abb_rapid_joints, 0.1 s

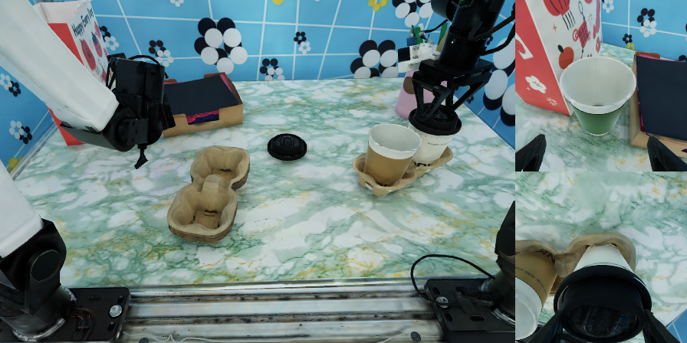R joints -1 100 84 -75 0 -27, 315 -314 137, -3 0 -100, 41 -91 -1, 69. L joints -21 94 29 37 -44 -21, 384 283 100, 83 43 -35, 45 -89 0, 90. Camera -183 27 427, 75 0 -66, -2 -100 -1
T_ROB_R: MoveAbsJ [-1.1,100.4,84.0,-75.2,-0.1,-26.7], vmax, fine, tool0;
T_ROB_R: g_MoveTo 68.8;
T_ROB_L: MoveAbsJ [-20.7,94.4,28.6,37.3,-44.5,-20.9], vmax, fine, tool0;
T_ROB_L: g_MoveTo 89.9;

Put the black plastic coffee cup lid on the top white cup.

T_ROB_R: MoveAbsJ [-1.1,102.0,84.0,-75.1,-0.1,-26.7], vmax, fine, tool0;
T_ROB_R: g_MoveTo 84.8;
T_ROB_L: g_MoveTo 88.7;
